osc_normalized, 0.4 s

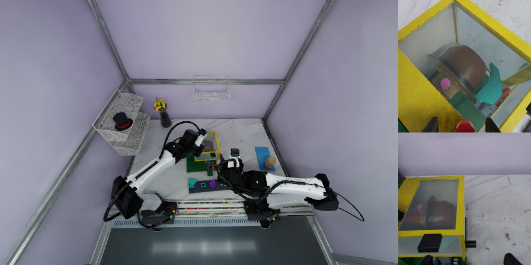R 197 -79 274, 94 9 -33, 8 -100 -5, 55. L 296 60 229, 53 -47 -71, -66 -75 0, 39. Camera -126 80 892, 62 -2 -78, -2 -100 1

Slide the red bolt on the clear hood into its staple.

[0.000, 0.006, 0.000, 0.000, 0.000, 0.000, -0.18, -0.001, 0.000, -0.002, 0.000, 0.000, 0.000, 0.16]
